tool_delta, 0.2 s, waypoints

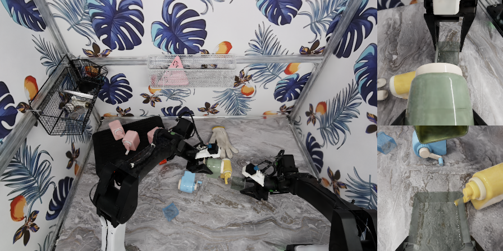R 228 776 373, -75 61 23, 34 5 94, 54. L 86 697 421, 78 61 -14, -21 5 -98, 56. Camera 872, 0 74 67, 100 0 0

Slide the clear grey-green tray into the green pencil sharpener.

R526502500503501492459 L484508510494499495459
